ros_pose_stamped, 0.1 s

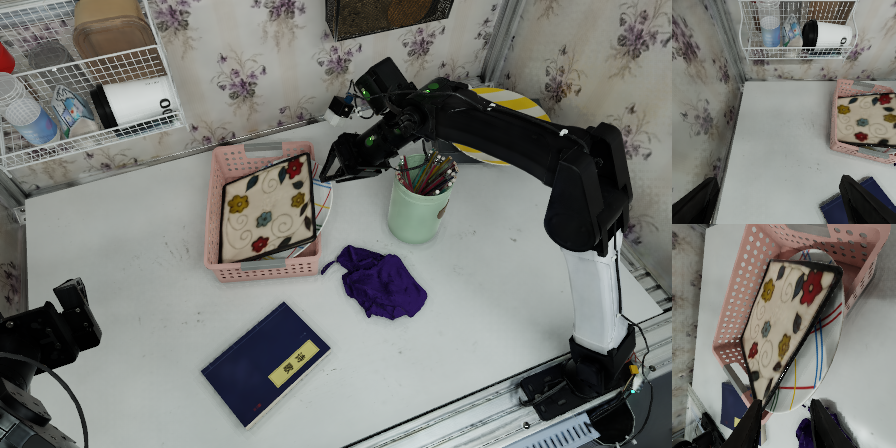R 449 -25 155, 23 63 -74, 23 -78 -58, 35. L 256 395 331, 86 -1 -51, 0 -100 1, 88. Camera -50 161 779, 53 -20 -83, -36 -93 0
right_pose: {position: {x: 0.4494, y: -0.0254, z: 0.1550}, orientation: {x: -0.931, y: -0.072, z: -0.150, w: 0.326}}
right_gripper: {position: 0.0355}
left_pose: {position: {x: 0.2565, y: 0.3954, z: 0.3307}, orientation: {x: 0.868, y: 0.003, z: 0.497, w: 0.005}}
left_gripper: {position: 0.0884}

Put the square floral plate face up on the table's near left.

right_pose: {position: {x: 0.4376, y: -0.0195, z: 0.1550}, orientation: {x: -0.931, y: -0.075, z: -0.121, w: 0.336}}
right_gripper: {position: 0.0364}
left_pose: {position: {x: 0.2566, y: 0.3955, z: 0.3309}, orientation: {x: 0.868, y: 0.003, z: 0.497, w: 0.004}}
